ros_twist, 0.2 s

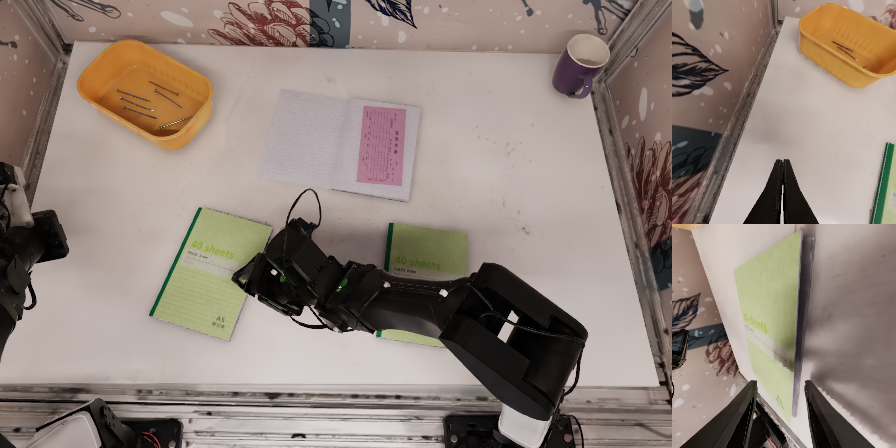R 241 106 37, 21 71 -67, -22 -64 -74, 46. L 322 418 113, 68 14 -72, 21 -98 1, 0. Camera -1 -3 854, 39 -4 -92, -2 -100 3

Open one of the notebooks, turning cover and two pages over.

right_twist: {linear: {x: 0.006, y: 0.017, z: -0.006}, angular: {x: 0.00, y: 0.00, z: 0.00}}
right_gripper: {position: 0.046}
left_twist: {linear: {x: 0.000, y: 0.000, z: 0.000}, angular: {x: 0.00, y: 0.00, z: 0.00}}
left_gripper: {position: 0.000}
